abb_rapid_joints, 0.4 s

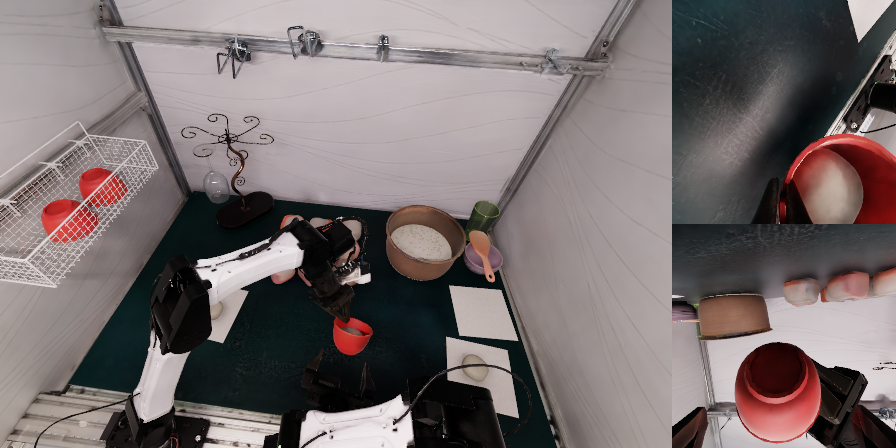R joints 94 101 59 -80 70 -50, 145 -73 138, 95 -13 -28, 16 98 9, 94. L joints -44 121 109 -70 33 -4, 249 -67 133, -30 -47 -83, -59 -59 55, 7. Camera -91 -58 804, 69 4 -72, 10 -99 4
T_ROB_R: MoveAbsJ [93.6,101.5,58.8,-80.1,70.1,-49.7], vmax, fine, tool0;
T_ROB_R: g_MoveTo 93.9;
T_ROB_L: MoveAbsJ [-44.1,121.4,109.1,-69.8,33.1,-3.7], vmax, fine, tool0;
T_ROB_L: g_MoveTo 7.2;

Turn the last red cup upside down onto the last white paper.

T_ROB_R: MoveAbsJ [89.6,96.9,53.9,-66.6,71.7,-63.7], vmax, fine, tool0;
T_ROB_R: g_MoveTo 94.1;
T_ROB_L: MoveAbsJ [-44.1,121.4,109.2,-69.8,33.2,-3.7], vmax, fine, tool0;
T_ROB_L: g_MoveTo 0.0;
